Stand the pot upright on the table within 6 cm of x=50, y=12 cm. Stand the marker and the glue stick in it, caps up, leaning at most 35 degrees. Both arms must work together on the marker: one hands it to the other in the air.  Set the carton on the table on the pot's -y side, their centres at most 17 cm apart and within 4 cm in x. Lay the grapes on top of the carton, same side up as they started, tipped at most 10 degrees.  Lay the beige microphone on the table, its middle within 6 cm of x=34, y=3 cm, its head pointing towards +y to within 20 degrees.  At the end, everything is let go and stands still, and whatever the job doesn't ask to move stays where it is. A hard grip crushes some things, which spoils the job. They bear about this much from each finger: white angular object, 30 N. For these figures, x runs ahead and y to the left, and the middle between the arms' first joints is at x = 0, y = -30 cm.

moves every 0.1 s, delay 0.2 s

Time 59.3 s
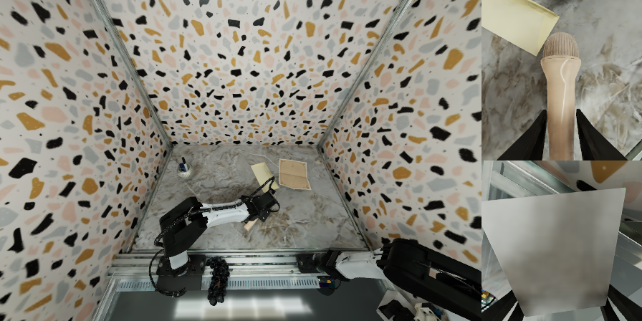C550 R639693222508599508547504412087 L529686323533586539578498437043

R504497526498525496500 L453486520503470500500
R505499525497524495500 L452487518503470501500
R507502525497517495500 L451488517503470501500
R509504524497510494500 L450488516503469501500
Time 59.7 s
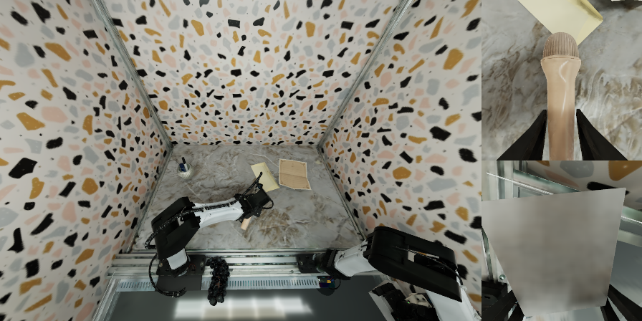C550 R637693233506600506527504404087 L517685329521586547592499461043

R509505519498505494500 L448490515503469502500
R508505515498502495500 L448490514503469502500
R507503507498501495500 L447491513503470502500
R507502504500501495500 L447492512502470503500
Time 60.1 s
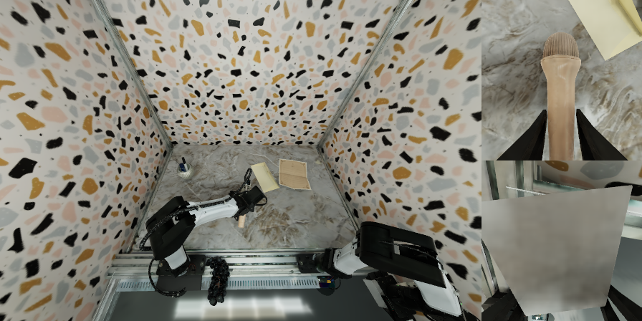C550 R637695242507600504519503402087 L506685333507585552599498488043

R506501503501500495500 L446492510502470503500
R506501503501500495500 L447492509502470503500
R506501503501500495500 L447492508502470503500
R506501503501500495500 L446493506502470504500
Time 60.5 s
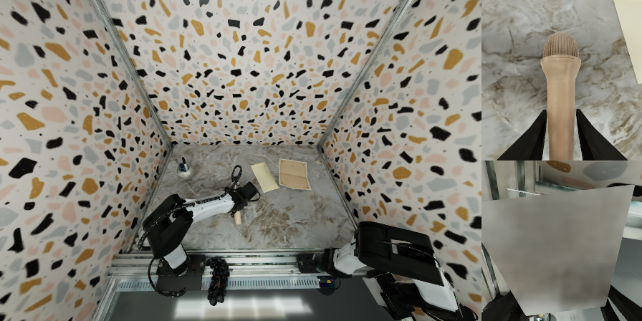C550 R637695242507600502518501402087 L493686337493586551599498517043

R506501502501500496514 L446494505502470505500
R505500502501499496507 L446495503502471505500
R510499504503497489505 L446496502501471506500
R514496504504496482500 L445498501500471506500
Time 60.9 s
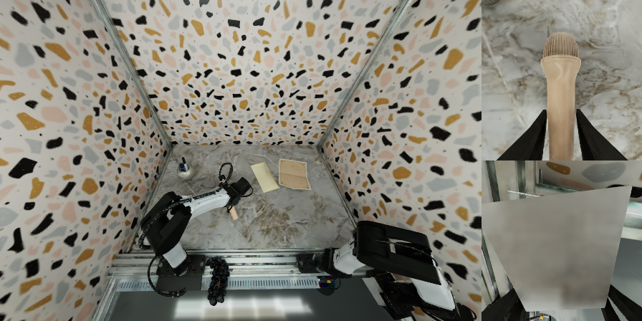C550 R638695243509600502518501402091 L480686340479585548590497544043

R514494502505496477500 L445499499499471507500
R514492499504497474500 L446500499499472507500
R514491498503497473500 L448500499499472507500
R514491498503496472500 L449498500499472506500
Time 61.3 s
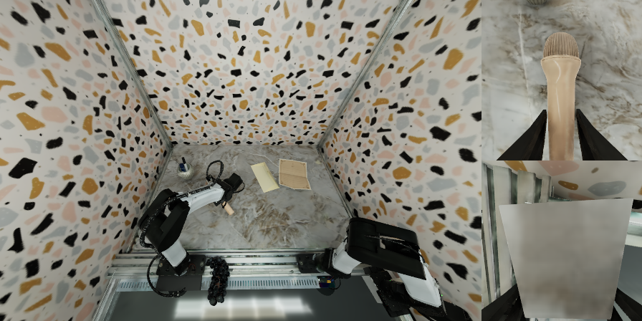C550 R639696245523597508519504402093 L467687342467585540573497568043

R515489498502496472500 L450497500499472506500
R515488497502496471500 L451496501499473506500
R515488496501496472500 L451497499499473506500
R513488495500497472500 L451498498498473506500
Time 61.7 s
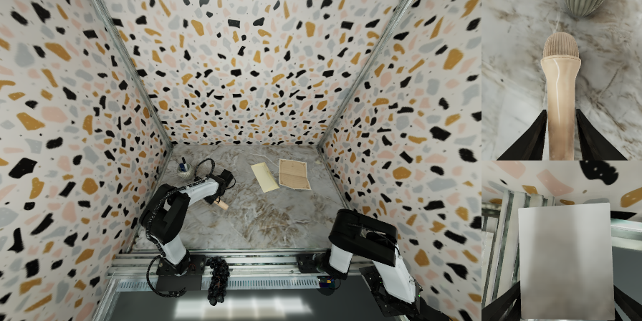C550 R640696246546588513518505402093 L453690343457586529551497586043

R510491494499499478500 L451498496497473506500
R507494492498500482500 L451498495497473506500
R507493492497499488500 L452500493496474506500
R507493493497499491500 L453503491496475506500
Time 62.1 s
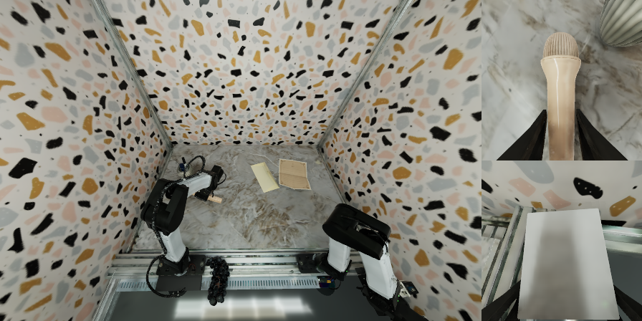C550 R640697246563576515518505402093 L440692345451586516525496597043

R506493494497498494500 L467507490495483506500
R504495495498499496500 L480510490495491505500
R503496495498500497500 L489504491496496505500
R503496495 L492500492496499505500
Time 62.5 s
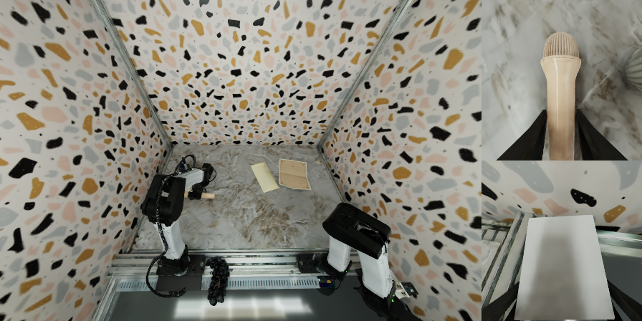C550 R641696246569571515518504402093 L429696345448585504501496600043

R502497495498500498495 L493499491495499504500
R501498497499500499495 L493499490495499504500
R501498498499500500492 L493499489494499504500
R501499498499500500492 L493499489494500504500
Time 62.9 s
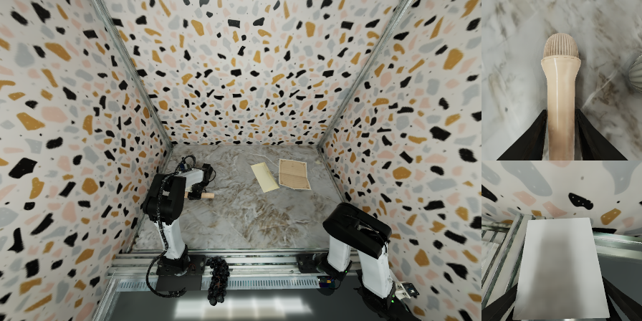C550 R642695245570570515518502402090 L428697345447585504499495600043

R501487498499500500492 L494499490494500504500
R501476498499500500492 L495499491495500503500
R501475498499500500495 L496499492495500502500
R501479506499497500506 L498499494497500501500
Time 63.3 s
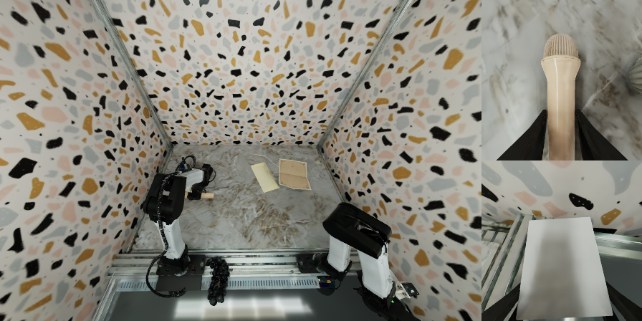C550 R642694245570570515518502402086 L427697345445584503499496600043

R498490516502494502500 L500499496
R497493521503492503500
R499492520502492502500
R500491514501494501500
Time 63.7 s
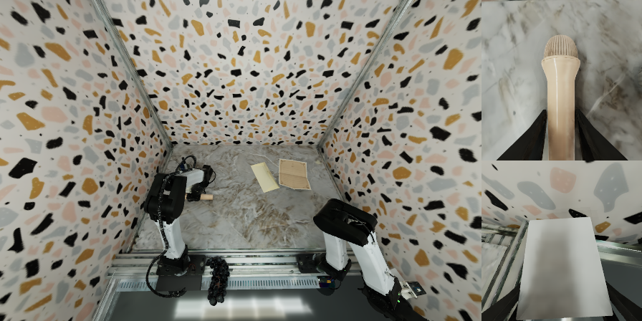C550 R642689246571569515521500402086 L427697343444583499499500600043

R500491511500495500500 L501499502
R500492509500495500500 L501499502
R501492510500494500500 L501499502
R501492511500494499500 L501499502
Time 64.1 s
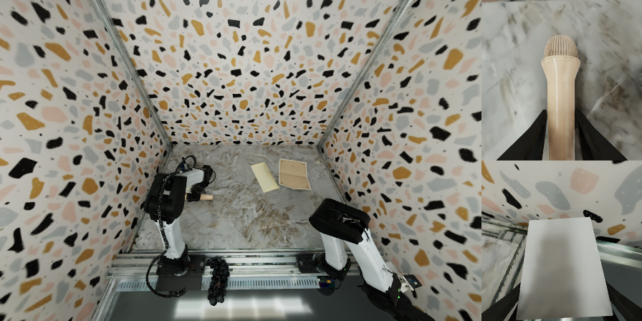C550 R642688250568570520527502404086 L427697342444583499499501600043

R502492511500494499500 L500499502
R502492509500496499500 L500500502
R502493507500497499500 L501499502
R501493504 L501499502
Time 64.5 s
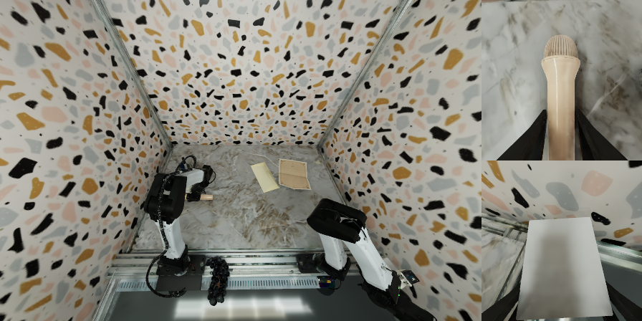C550 R641688253567570523531501405086 L427697343444583499499501600043

R501494503
R501495503
R501495502
R501495501
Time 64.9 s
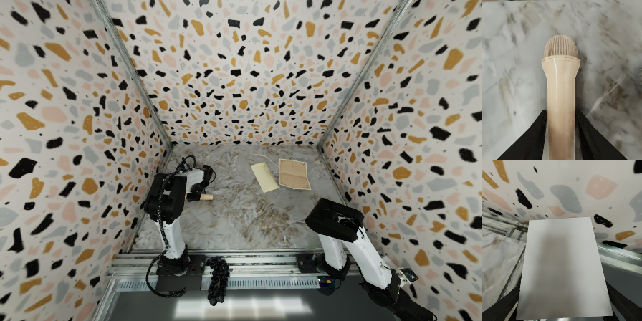C550 R641687254567570524532501405086 L427697343444583499499500600043

R502495501
R502496500
R501498501
hold
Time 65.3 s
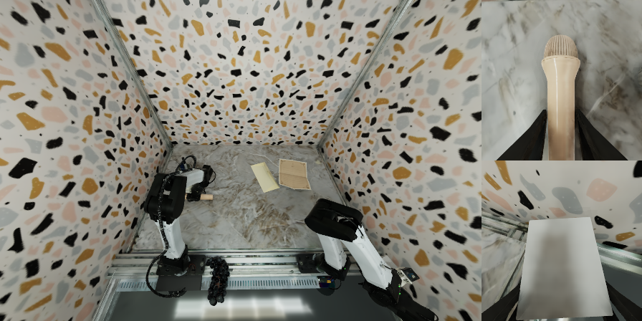C550 R642687254567570524533501406086 L427697343444583500499500600043

hold
hold
R499500512500496500500 L500499500500500500522
R498500524500492500500 L500499500500500500522
R496501536500488501500 L500499500500500500513
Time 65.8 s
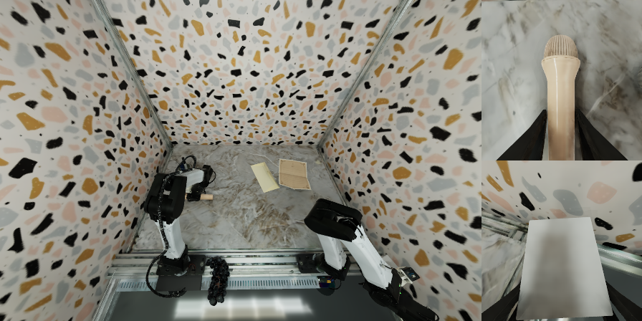C550 R642686254567570525534501406086 L427697343444583500499500600047

R492505541501487503500
R487511543501487505500 L508489500
R483515541501488507500 L515479500
R481516538500488507500 L521470498499501500500
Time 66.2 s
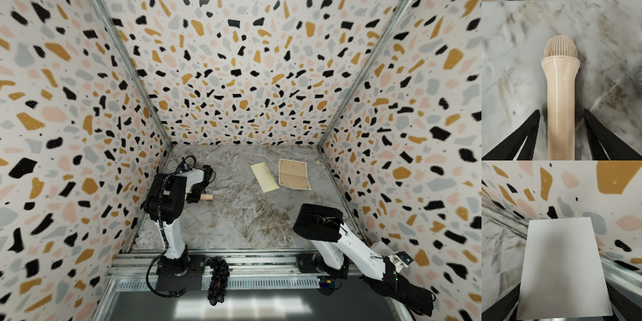C550 R643682266565567536550497413086 L427697343444583500499500600064

R481516535499489507500 L525466494499503500500
R480516532498489507500 L525472480496507500500
R479516531497489506500 L524479468493510500500
R479514528497490505500 L523485461492513500500
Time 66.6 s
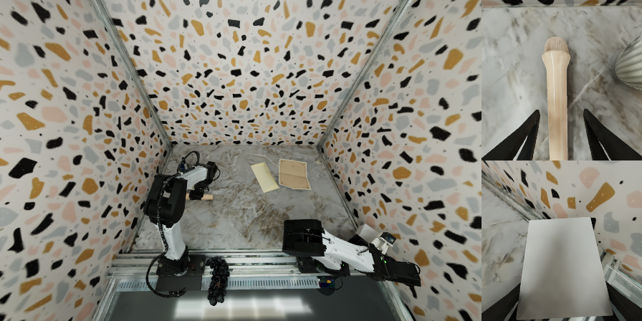C550 R638682282556566550568499426086 L433688344444583504502497600064

R479514527496490504500 L520491455490515500500
R478514525496490504500 L519495455490516501531
R478513524496490503500 L518496456490518501531
R478512522496491502500 L518497456490519501516
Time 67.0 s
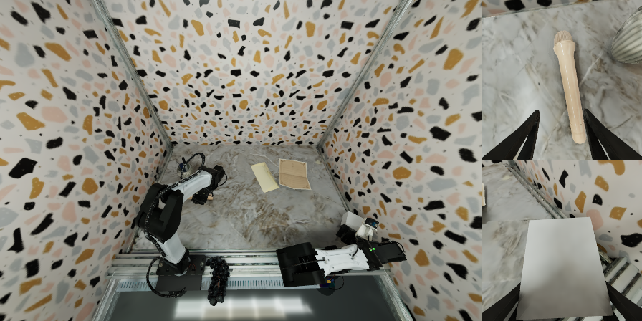C550 R630682296542567561582500443086 L442681335446583510517499599071

R478510521496491500500 L517498456489519500500
R479508520496492499500 L517499456489519500500
R480506520497492498500 L517500456489519500500
R481504520498493498500 L517501455489519501500
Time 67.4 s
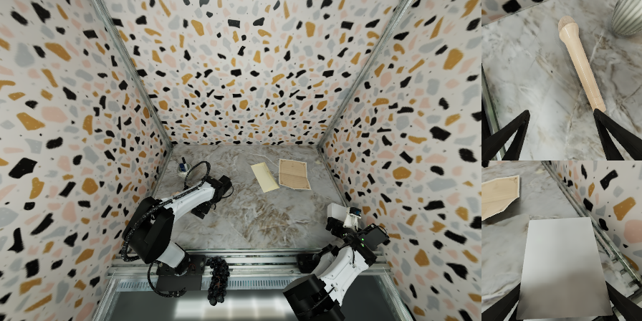C550 R619683306526569568592503462086 L450679323450585518536502593094

R483501521499493496500 L516501455489519501500
R483498522500494495500 L515500455489519501500
R484496524501494495500 L513500455489519501500
R484493525502495495500 L512500454490519501500
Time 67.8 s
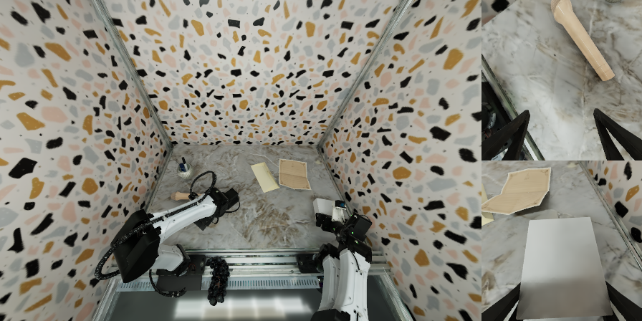C550 R606684313510571570598505481086 L458677311457587524557505582094

R485489528504496495500 L510501454490519501500
R484484531506497494500 L509501454490519501500
R483479534508497494500 L508501454490519501500
R482478535509498494500 L508502454491519501500
